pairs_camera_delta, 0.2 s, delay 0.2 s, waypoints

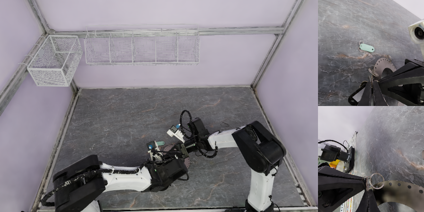R 41 225 853, -91 42 7, 10 4 99, 2. L 16 228 835, 4 -22 98, 90 -41 -13, 2. Camera 871, 0 -64 -77

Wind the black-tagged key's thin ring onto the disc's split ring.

R: position x=+0 y=+0 z=+1 rotation rx=+0.9 ry=+0.1 rz=+0.0 grip=-2 | L: position x=+1 y=+1 z=+0 rotation rx=+0.3 ry=+2.2 rz=+0.0 grip=-2
